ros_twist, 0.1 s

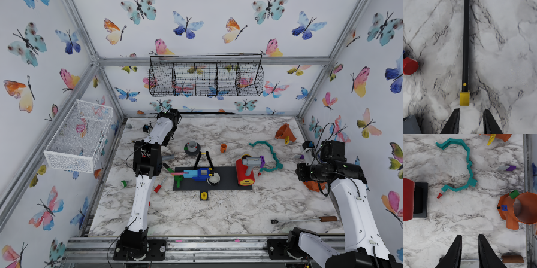R 247 -346 191, 48 1 -88, 1 -100 0, 23. L 513 293 42, 15 47 -87, 97 -22 4, 29. Camera -114 60 881, 63 0 -77, -1 -100 0

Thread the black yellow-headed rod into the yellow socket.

right_twist: {linear: {x: 0.000, y: 0.000, z: 0.000}, angular: {x: 0.00, y: 0.00, z: 0.00}}
right_gripper: {position: 0.023}
left_twist: {linear: {x: 0.001, y: 0.012, z: -0.019}, angular: {x: 0.00, y: 0.00, z: 0.00}}
left_gripper: {position: 0.029}
